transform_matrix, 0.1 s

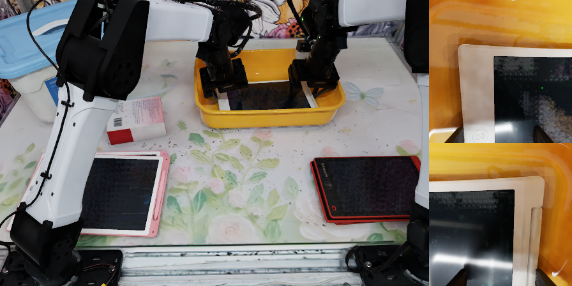R 440 -195 22, 17 10 -98, 8 -99 -9, 60. L 428 2 31, 25 -21 -95, 8 -97 23, 60. Camera -196 42 547, 67 0 -75, -1 -100 -1
right matrix: 0.982 0.084 0.171 0.440 0.067 -0.993 0.100 -0.195 0.178 -0.087 -0.980 0.022; gripper: 0.060
left matrix: 0.965 0.075 0.253 0.428 0.130 -0.970 -0.206 0.002 0.230 0.232 -0.945 0.031; gripper: 0.060

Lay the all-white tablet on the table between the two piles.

right matrix: 0.978 0.127 0.163 0.439 0.088 -0.969 0.231 -0.168 0.187 -0.211 -0.959 0.066
left matrix: 0.964 0.031 0.264 0.430 0.114 -0.946 -0.305 -0.021 0.241 0.324 -0.915 0.079
